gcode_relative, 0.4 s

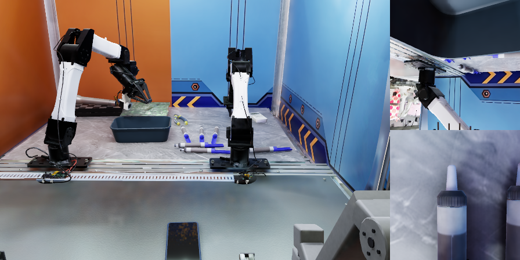R 553 -338 24, 38 1 -93, 2 -100 0, 18. L 284 46 164, -34 -70 -63, 91 -40 -4, 24. Camera -976 -165 491, 94 1 -34, 1 -100 0

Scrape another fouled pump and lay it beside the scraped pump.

T1 G91 G1 X0.0 Y-0.5 Z-0.3 A0.0 B0.0 C0.0 S0.0
T2 G91 G1 X-0.7 Y0.0 Z0.1 A0.1 B0.0 C0.0 S0.0
